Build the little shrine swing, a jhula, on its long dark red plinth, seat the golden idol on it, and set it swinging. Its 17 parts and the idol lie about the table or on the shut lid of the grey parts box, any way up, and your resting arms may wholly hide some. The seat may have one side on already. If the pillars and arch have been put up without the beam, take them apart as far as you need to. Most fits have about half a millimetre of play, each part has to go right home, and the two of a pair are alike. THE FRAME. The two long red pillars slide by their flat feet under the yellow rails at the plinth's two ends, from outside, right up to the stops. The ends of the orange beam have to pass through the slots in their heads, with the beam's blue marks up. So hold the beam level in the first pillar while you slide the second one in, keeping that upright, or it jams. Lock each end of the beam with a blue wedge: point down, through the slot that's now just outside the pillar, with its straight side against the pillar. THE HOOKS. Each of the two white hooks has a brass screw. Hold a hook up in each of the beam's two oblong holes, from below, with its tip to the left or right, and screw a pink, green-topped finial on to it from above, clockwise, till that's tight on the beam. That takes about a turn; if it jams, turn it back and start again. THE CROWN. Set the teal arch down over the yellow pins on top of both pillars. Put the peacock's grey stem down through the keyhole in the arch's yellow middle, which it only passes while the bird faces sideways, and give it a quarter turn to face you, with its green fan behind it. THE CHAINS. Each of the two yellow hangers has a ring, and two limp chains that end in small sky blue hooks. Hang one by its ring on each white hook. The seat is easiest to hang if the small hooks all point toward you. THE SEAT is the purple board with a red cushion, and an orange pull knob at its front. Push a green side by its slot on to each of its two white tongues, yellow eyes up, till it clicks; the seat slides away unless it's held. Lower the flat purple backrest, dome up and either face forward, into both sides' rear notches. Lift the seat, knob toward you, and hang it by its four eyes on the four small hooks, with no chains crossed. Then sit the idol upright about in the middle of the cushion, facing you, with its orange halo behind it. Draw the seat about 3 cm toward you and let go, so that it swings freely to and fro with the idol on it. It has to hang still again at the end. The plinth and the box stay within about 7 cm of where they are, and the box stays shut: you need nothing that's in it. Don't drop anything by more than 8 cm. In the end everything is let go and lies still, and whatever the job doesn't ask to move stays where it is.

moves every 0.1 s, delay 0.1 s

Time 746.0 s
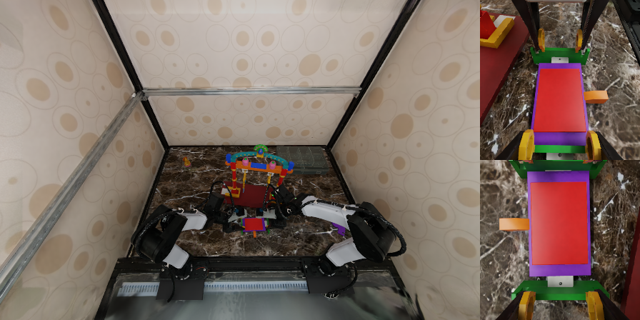C551 R534714327456590499499500600057 L505713327583556502502500400057

R486500501
R485500501
R485500502
R485500502
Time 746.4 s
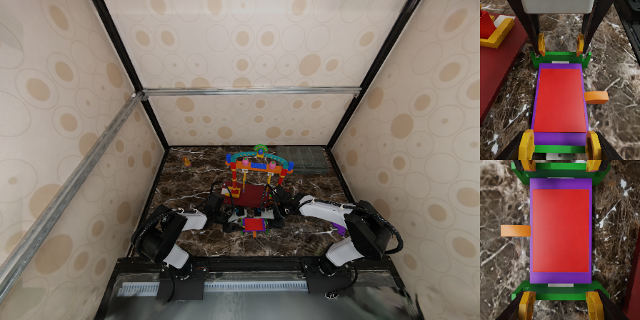C551 R531714327457590499498501600057 L505713327583556502502500400057

R486500502
R486500502
R486500502501498502490
R486500502501498503490
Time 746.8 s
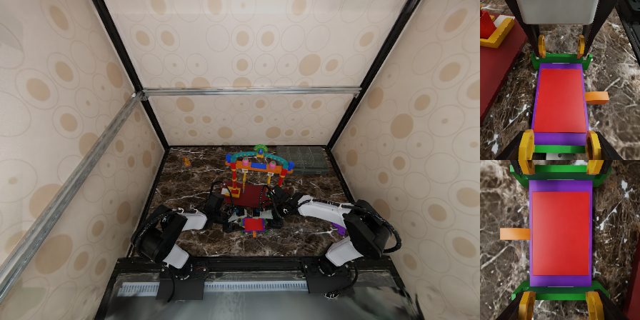C551 R531714327458591499499501600057 L505713327583556502502500400057

R486500502501498503490
R486500502501498503490
R486500502501498503490
R486500502501498504490
R486500502501498504490
R486500502501498504490
R486500502501498504490
R493498501501499502490 L501500500500500500514
R500497500500500500490 L501500500500500500512
R503497500500501499514 L501500501500500500508
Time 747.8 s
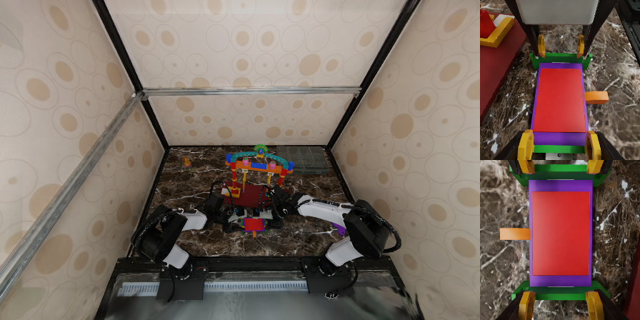C551 R531714327459591499499500600057 L504714326583556501502498400068

R506497499500501499512 L502497503
R506496499500501499509 L502495503503500498500
R503495500 L502493502503500498500
R500491499500499501500 L499488503503501498500
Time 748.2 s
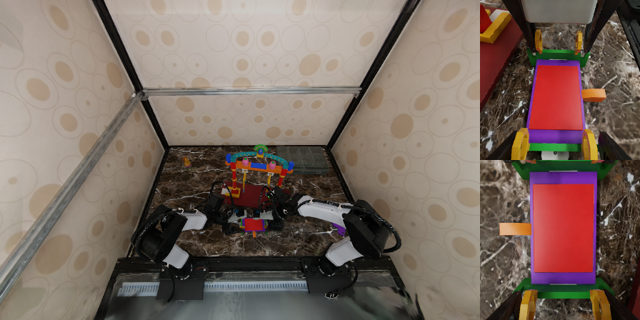C551 R532716326460592499499501600068 L504714326582557500502497400068

R499489497499498502500 L497483504503502498500
R503484495498498501500 L489477502502502498500
R508478493497498500500 L483471501502502498500
R511465495 L479468500503502498500
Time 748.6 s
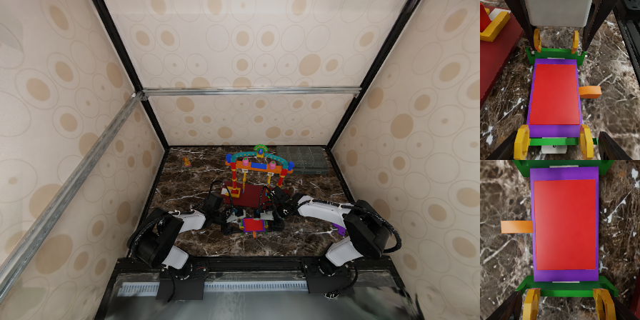C551 R535715324463593496499503600068 L500709326582557501503497400068

R512454498 L478468498503503498500
R507456501501498503500 L485478498502503498500
R502465500501498503500 L491486499502503498500
R500476498500497502500 L497492499502503498500
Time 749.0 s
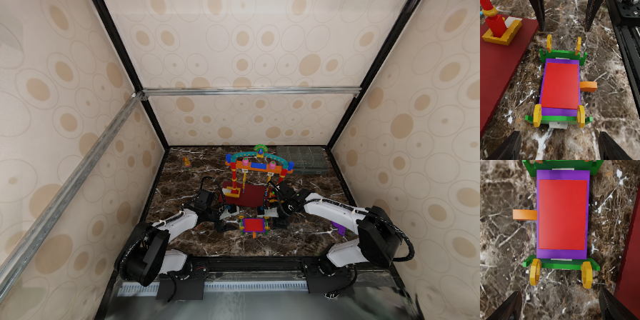C551 R537705325462593498500502600068 L495705325582557500503496400068

R499479500499498502500 L498491503503502498500
R497478503501498504500 L499490506504501497500
R495479505502499505500 L500489507505501497500
R493481505503499505500 L501489507505501497500
